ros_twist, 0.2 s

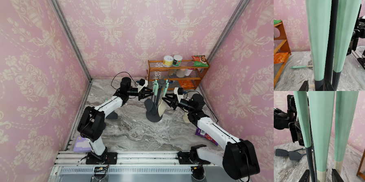R 306 -111 280, 46 89 -1, 89 -46 -2, 32. L 342 -29 280, 0 -100 -7, -100 0 -2, 25. Camera -125 67 877, 63 0 -78, 0 -100 -1

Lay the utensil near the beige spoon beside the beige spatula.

right_twist: {linear: {x: 0.000, y: 0.000, z: 0.000}, angular: {x: 0.00, y: 0.00, z: 0.00}}
right_gripper: {position: 0.000}
left_twist: {linear: {x: -0.017, y: -0.012, z: 0.000}, angular: {x: 0.00, y: 0.00, z: -0.04}}
left_gripper: {position: 0.000}
